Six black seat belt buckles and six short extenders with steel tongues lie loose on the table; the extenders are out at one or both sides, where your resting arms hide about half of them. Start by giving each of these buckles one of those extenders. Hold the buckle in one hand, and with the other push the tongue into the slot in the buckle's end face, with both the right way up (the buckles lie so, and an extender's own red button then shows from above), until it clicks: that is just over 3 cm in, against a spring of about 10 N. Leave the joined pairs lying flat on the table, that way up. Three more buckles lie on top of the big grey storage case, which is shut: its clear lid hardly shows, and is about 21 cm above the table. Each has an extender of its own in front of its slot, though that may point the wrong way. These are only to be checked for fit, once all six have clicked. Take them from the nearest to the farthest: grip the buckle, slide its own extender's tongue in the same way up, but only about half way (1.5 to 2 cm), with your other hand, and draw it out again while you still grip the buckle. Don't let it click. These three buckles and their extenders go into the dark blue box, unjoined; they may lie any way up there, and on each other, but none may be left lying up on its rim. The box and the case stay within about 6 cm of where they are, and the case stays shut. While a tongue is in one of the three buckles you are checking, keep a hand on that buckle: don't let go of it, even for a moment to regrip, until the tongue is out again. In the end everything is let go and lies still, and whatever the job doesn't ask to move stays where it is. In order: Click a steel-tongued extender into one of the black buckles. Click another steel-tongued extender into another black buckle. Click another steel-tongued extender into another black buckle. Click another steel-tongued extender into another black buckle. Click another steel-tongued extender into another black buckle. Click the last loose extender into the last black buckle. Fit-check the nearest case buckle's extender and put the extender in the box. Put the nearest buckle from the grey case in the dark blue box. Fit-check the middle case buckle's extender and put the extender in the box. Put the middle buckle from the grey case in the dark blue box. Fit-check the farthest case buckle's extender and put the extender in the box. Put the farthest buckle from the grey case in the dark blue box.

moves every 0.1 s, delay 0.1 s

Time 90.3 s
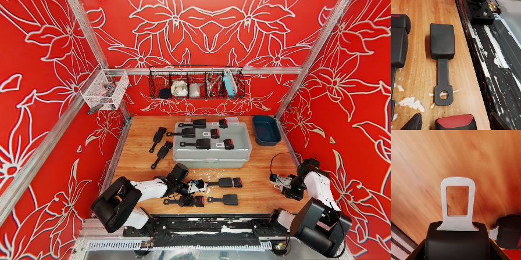C549 R615705323504600506543492590053 L511706313583553481486486402069

R448489510498494503490 L549489512510493495500
R449490515498496502490 L548487512510493494500
R449491517498497502490 L546487511510493494500
R457498516498499502490 L540487511509493493500
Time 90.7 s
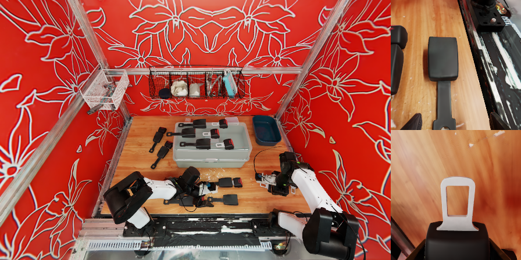C549 R595703327500600502526498597053 L525707312582555485489491401069

R464505512499500501490 L535487510509494493500
R479510506500503501490 L528487510508495493500
R489514503500504501490 L525487509507496493500
R497511502501505501490 L519487508506497493500
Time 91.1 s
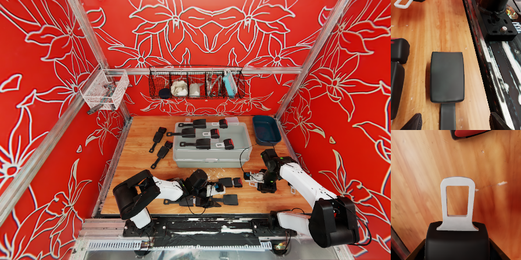C549 R586706328500600498523502597053 L532708313582556490492494400069

R499506502501503501490 L515487507506497494500
R498500504502502501490 L512487506505498494500
R498499504 L511487506505499493500
R499499503 L511486505505499493500
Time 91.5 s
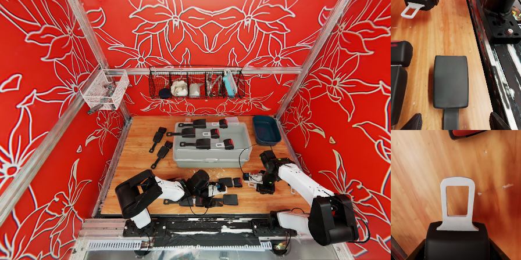C549 R586708328500600498525502597053 L533708313582556492494495400069

R499499502 L510487505505500493500
R499507502 L509488504504500494500
R499515501 L507490503503500495500
R499523501 L505493502502500497500
